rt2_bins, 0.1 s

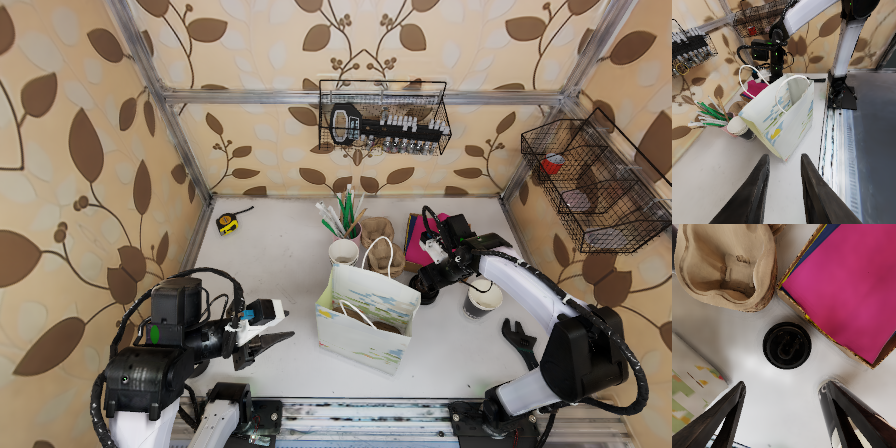R 316 -199 124, 26 13 -96, 42 -91 -1, 81. L 98 165 341, 36 -82 -44, -93 -32 -17, 29. Camera -120 68 893, 63 1 -77, 1 -100 0

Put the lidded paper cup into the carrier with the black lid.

0 128 128 129 129 127 129 26 128 128 127 128 128 128 172
